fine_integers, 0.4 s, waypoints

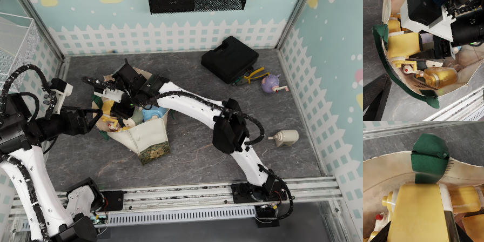R 299 213 180, 19 67 -72, 97 -23 5, 59. L 204 257 303, 66 -56 -51, -39 -83 41, 94. Camera -158 1 873, 49 -3 -87, -6 -100 0
29895,21312,17996,-19965,-16196,-8550,5888,20418,25680,30318,23137,-2473,10994,9401

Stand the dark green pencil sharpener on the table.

29789,21160,18848,-19956,-16200,-8587,1823,20505,25503,30674,23030,-3106,11333,9447
